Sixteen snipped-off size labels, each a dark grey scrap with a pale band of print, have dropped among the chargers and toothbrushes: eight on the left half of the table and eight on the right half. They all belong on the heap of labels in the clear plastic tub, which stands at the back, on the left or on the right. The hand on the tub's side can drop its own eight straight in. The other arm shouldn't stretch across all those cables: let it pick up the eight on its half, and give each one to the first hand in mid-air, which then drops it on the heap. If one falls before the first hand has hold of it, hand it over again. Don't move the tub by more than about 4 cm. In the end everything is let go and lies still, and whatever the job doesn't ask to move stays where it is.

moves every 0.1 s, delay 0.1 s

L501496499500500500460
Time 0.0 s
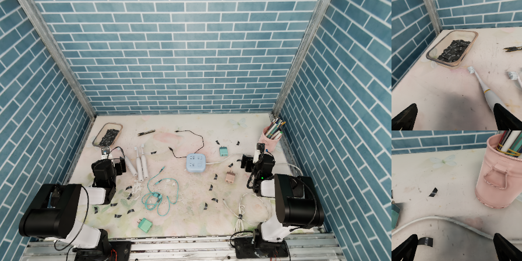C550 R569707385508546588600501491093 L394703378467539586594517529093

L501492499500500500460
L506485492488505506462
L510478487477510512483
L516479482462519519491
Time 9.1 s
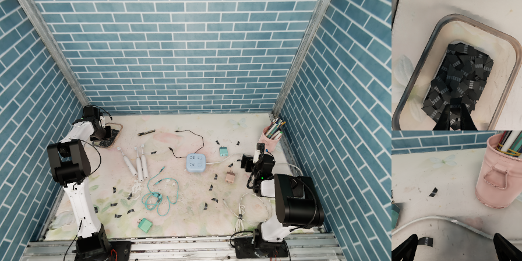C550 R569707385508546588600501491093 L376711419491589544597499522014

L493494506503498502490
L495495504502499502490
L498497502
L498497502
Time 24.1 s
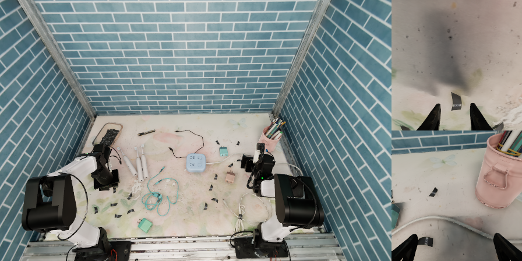C550 R569707385508546588600501491093 L401719348499600501595501533036

L502506494496500499500
L502503497
L501501498
hold
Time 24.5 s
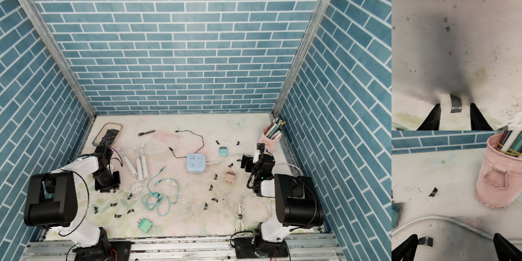C550 R569707385508546588600501491093 L402721347499600498595501532036

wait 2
L500501499
L500503498498500500500
L500506497
L500508496496500500500
L500508496496500500500
L500510494495500499500
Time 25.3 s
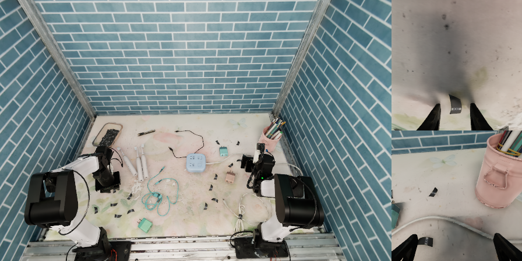C550 R569707385508546588600501491093 L402722347500600497595501532036

L500511493495500499464
L500511493495500500464
L498510492496500501485
L498509492496500501488
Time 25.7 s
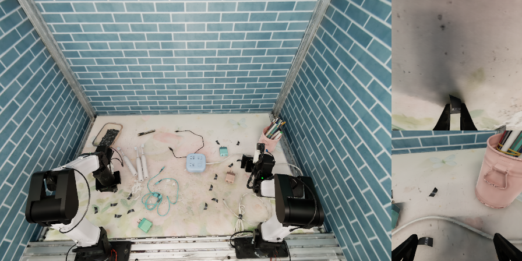C550 R569707385508546588600501491093 L402722347501600496595500533013

L498509492496500501488
L498509492496500501488
L498506494497500501490
L498502496499500501490
L498495497501500501490
L498487499503500501490
L496468505504501501490
L494450511504501502490
L485439533510501503490
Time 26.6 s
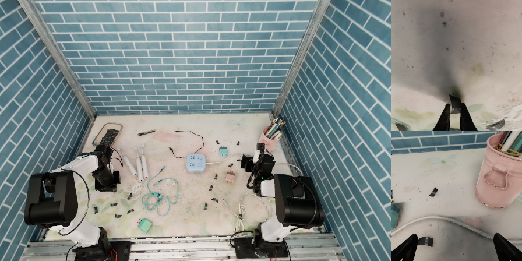C550 R569707385508546588600501491093 L402716348501600497595500533013

L477437549514502505490
L470449558517503506490
L465461564518504508490
L463477569519505509490
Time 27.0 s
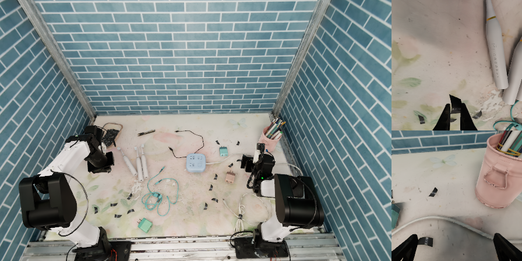C550 R569707385508546588600501491093 L397699364499599514595497532013

L461483576521505510490
L459486584523505510490
L457487591524504510490
L457495591521504509490
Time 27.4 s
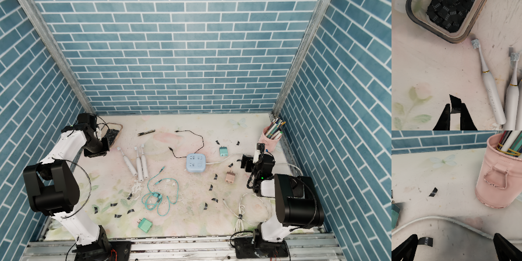C550 R569707385508546588600501491093 L386696388493595532596497529013

L459501589518503508490
L466513573513503507490
L472521557510502506490
L481523534507502504490
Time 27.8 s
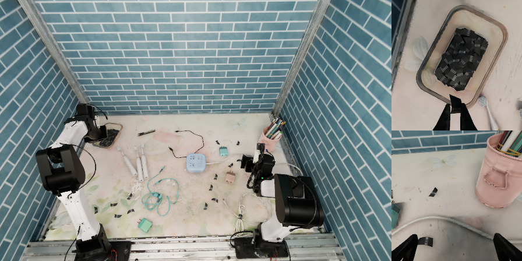C550 R569707385508546588600501491093 L377702409490591541596498527013

L486521522506501504490
L489510516507501504490
L490505512507501503490
L491504509505501503490
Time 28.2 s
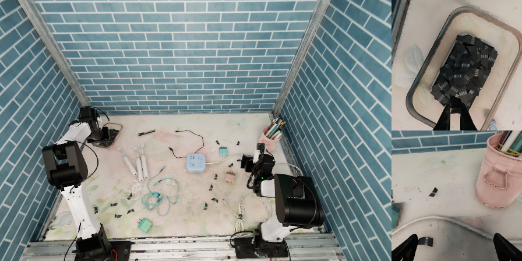C550 R569707385508546588600501491093 L375709414489590543596499527013

L491502508504501503490
L492500508504501503490
L492501507503500502490
L492501506503500502490
